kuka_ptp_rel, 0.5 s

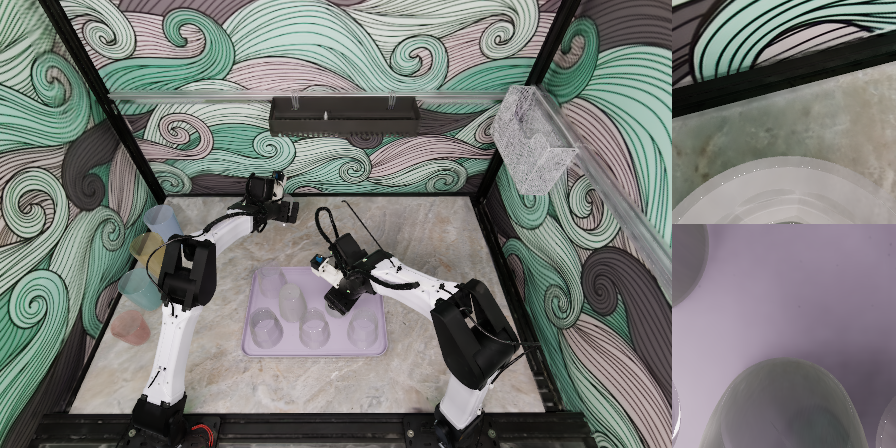R joints 36 100 67 -36 -7 -17, 304 -61 70, 23 31 -92, 81 -59 1, 63. L joints -15 142 115 -13 0 0, 633 121 70, 74 -22 -64, -28 -96 1, 96. Camera -129 -58 877, 65 0 -76, 0 -100 -1

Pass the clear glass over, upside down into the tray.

R: PTP_REL {A1 -0.04, A2 -0.06, A3 -0.04, A4 -0.14, A5 -0.01, A6 -0.04}
R: GRIP(47.4)
L: PTP_REL {A1 0.00, A2 0.12, A3 0.13, A4 0.04, A5 0.00, A6 0.00}
L: GRIP(96.8)
